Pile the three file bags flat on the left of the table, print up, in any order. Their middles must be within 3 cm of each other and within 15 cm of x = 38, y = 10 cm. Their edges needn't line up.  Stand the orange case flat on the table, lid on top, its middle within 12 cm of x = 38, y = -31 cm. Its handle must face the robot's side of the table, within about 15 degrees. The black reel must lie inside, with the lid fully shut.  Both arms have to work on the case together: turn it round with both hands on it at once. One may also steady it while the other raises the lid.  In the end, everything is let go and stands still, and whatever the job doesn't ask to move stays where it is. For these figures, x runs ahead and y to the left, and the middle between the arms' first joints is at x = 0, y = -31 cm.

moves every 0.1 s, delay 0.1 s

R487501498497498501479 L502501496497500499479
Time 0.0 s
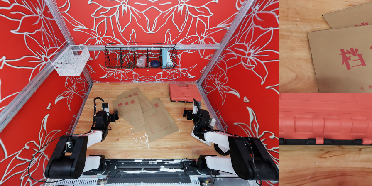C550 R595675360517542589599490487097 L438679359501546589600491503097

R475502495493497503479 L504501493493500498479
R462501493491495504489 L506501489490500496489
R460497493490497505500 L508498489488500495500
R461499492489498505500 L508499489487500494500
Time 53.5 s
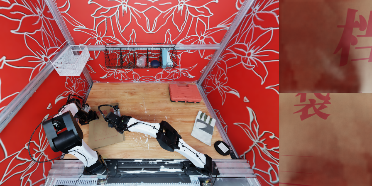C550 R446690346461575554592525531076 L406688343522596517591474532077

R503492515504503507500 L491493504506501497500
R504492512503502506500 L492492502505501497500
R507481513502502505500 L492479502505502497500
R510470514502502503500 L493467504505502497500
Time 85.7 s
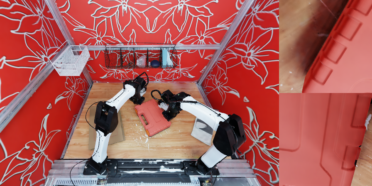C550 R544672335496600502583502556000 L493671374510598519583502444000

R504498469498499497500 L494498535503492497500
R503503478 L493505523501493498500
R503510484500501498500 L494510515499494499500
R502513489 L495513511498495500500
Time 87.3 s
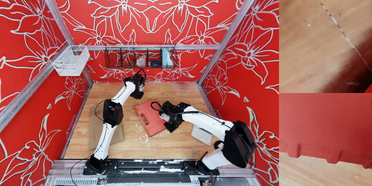C550 R547679321500600496581503558000 L491678389510597520587501451000

R498499502 L496500502
R499500502 L496500502
L498500502
hold
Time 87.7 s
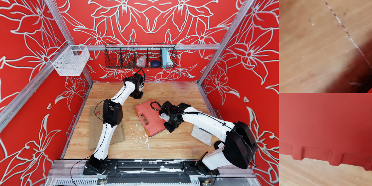C550 R546679321499600498581502558000 L490678389510597520588500453000

hold
hold
hold
R505509499500501500500 L501509491497501502500
R509518498500502500500 L502518483492502504500
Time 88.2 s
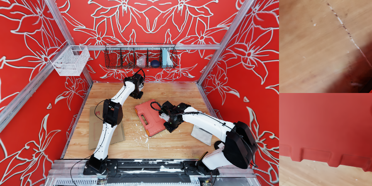C550 R546680321499600498581502558000 L490678389510597520589500453000

R508523499 L502525483491502505500
R503521504 L502528486492501505500
R498516510 L503525487493501504500
R496515513 L504519488495501503500
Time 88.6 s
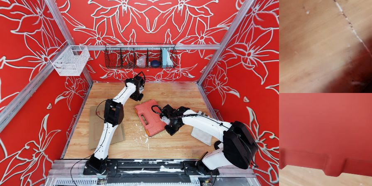C550 R548686319500600497582502558000 L490685386507599513588500453000

R496513514 L504514486495501503500
R496512513 L505512485495500503500
R498509514 L504510483494500504500
R498506516500501500500 L502510482494500504500
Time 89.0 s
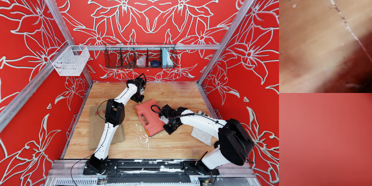C550 R547690322499600498582502557000 L492687384506599510588499453000

R500502520500503500500 L497509480492500505500
R501500522500503500500 L494508479492500506500
R504500528501505501500 L489506474491500506500
R507500534503507502500 L487506470492500506500
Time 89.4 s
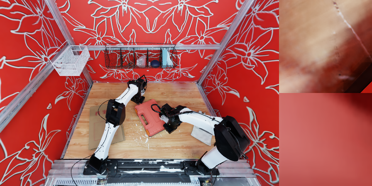C550 R549690323502600494584502554000 L491688381503600506589501453000

R509500543504509502500 L484505460492500504500
R509500551506509502500 L485500448492500502500
R507500558506509502500 L489498441493502501500
R504501564507508503500 L495498439494503499500
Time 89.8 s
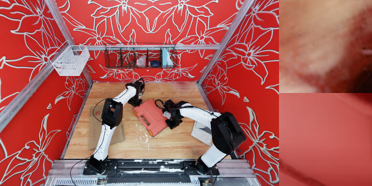C550 R555689331503599490590502544000 L483690372497600504589505456000

R500501558508506504500 L503499449495503498500
R495502558508504504500 L508499450495505496500
R492503558507503504500 L512499451496507495500
R490503553506502504500 L512499454496507495500
